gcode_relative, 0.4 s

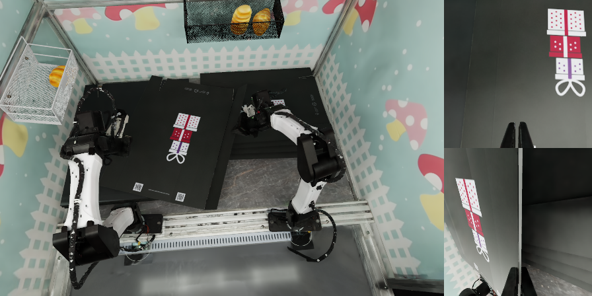R 360 -81 101, 15 65 -75, -18 -72 -67, 2. L 250 317 199, 51 -13 -85, -23 -97 1, 0. Camera -166 -7 965, 46 -2 -89, -2 -100 1

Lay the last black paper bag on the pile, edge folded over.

T1 G91 G1 X-27.4 Y-42.6 Z5.5 A-5.7 B1.7 C-7.8 S0.0
T2 G91 G1 X0.0 Y0.0 Z0.0 A0.0 B0.0 C0.0 S0.4
